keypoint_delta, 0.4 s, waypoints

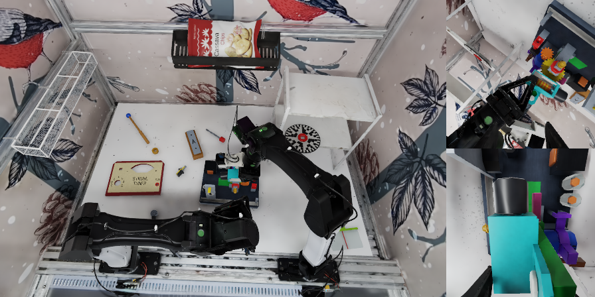R 77 783 396, -16 99 1, 8 0 100, 53. L 50 710 262, 36 53 77, -78 62 -6, 45. Camera 932, 0 84 54, 100 0 0

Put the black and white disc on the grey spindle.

R506471500499500493500502502 L500500500504497500496503500
